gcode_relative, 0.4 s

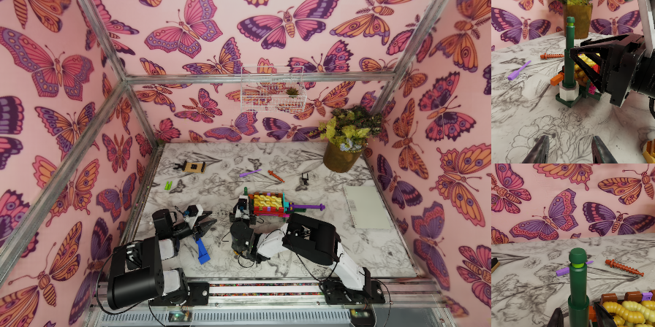R 307 72 125, 99 -11 -2, -11 -99 0, 25. L 245 206 101, 51 -84 -18, -85 -53 3, 40. Camera -120 61 885, 63 1 -78, -1 -100 -2

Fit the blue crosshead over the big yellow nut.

T1 G91 G1 X-27.6 Y-24.2 Z2.1 A-1.6 B1.5 C7.3 S25.5
T2 G91 G1 X0.5 Y8.7 Z0.1 A2.8 B7.9 C6.1 S40.5
